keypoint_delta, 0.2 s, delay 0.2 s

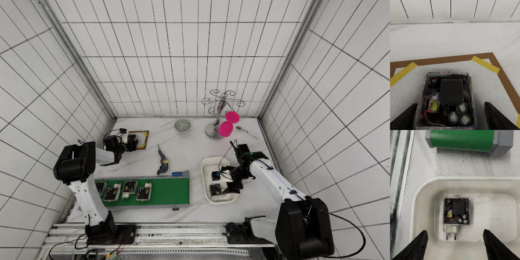R 132 698 245, -50 86 -8, -12 2 99, 73. L -433 779 563, 10 51 86, 99 -2 -10, 78. Camera 800, 0 76 65, 100 0 0

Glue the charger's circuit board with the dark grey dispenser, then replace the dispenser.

R500500500500500504501500496 L548426475476511504484514482
